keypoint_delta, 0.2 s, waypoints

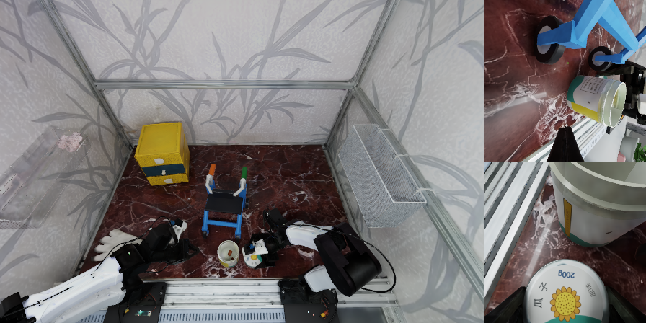R 54 890 243, -63 75 -20, -31 0 95, 81. L -166 824 244, 67 70 25, 71 -70 4, 0. Camera 903, 1 77 64, 100 -1 0

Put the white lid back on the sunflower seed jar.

R503491495505500500509508488 L500500500500500500500500500
